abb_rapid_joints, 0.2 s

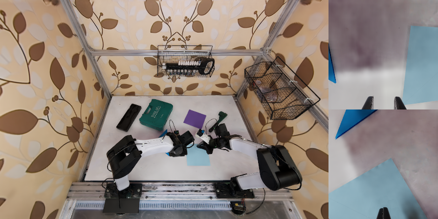R joints 13 83 33 -18 -38 -36, 243 -143 53, 16 67 -73, 86 -46 -23, 0. L joints -60 102 67 -39 -4 -62, 199 -13 66, 19 -19 -96, 2 -98 20, 22. Camera -120 70 883, 63 1 -78, 0 -100 -1
T_ROB_R: MoveAbsJ [12.7,82.8,33.4,-17.6,-37.9,-35.9], vmax, fine, tool0;
T_ROB_R: g_MoveTo 0.0;
T_ROB_L: MoveAbsJ [-59.8,101.7,66.8,-39.4,-3.7,-61.5], vmax, fine, tool0;
T_ROB_L: g_MoveTo 21.9;

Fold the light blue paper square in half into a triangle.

T_ROB_R: MoveAbsJ [0.4,78.5,31.0,-29.2,-43.2,-67.8], vmax, fine, tool0;
T_ROB_L: MoveAbsJ [-60.6,112.7,80.6,-50.7,3.1,-61.0], vmax, fine, tool0;
T_ROB_L: g_MoveTo 22.0;
